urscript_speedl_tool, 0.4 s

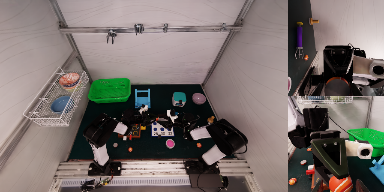R 95 690 389, -97 -1 25, 25 0 97, 45. L 73 695 395, 100 0 9, 0 -100 0, 31. Camera 874, -1 76 65, 100 1 0

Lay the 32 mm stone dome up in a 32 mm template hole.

speedl(in_tool([-0.001, 0.000, 0.001, 0.00, 0.00, 0.00]), a=5) # right
rq_move(129) # right
speedl(in_tool([0.000, 0.000, 0.000, 0.00, 0.00, 0.00]), a=5) # left
rq_move(181) # left
